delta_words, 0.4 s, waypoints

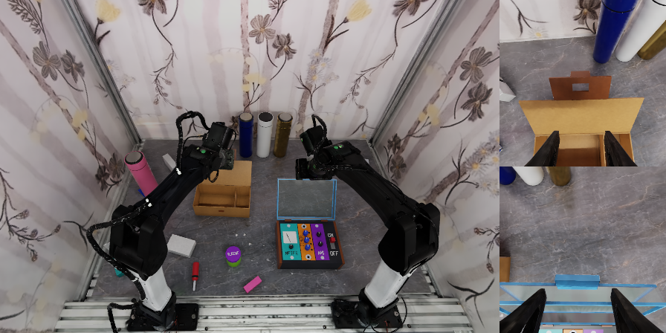R 216 688 523, 1 89 46, 100 -2 2, 67. L -89 663 567, 5 74 67, 100 0 -8, 45. Camera 882, 1 78 62, 100 -1 0

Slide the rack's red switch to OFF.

R right 17 up 6 near 49 tipnear 6 ccw 22 tipright 5 close 42 L right 0 tipaway 0 close 1
